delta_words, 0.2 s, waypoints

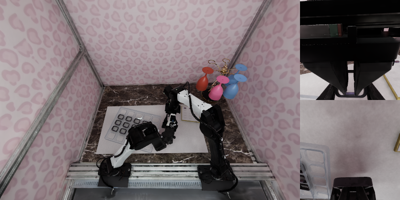R 108 794 463, -11 99 -5, 98 10 -17, 12. L 107 796 455, 17 3 99, 98 13 -17, 47. Camera 887, -4 79 61, 100 5 0

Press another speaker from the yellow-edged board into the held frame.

R right 2 down 13 away 7 tipaway 0 close 12 L up 3 tipright 1 close 44
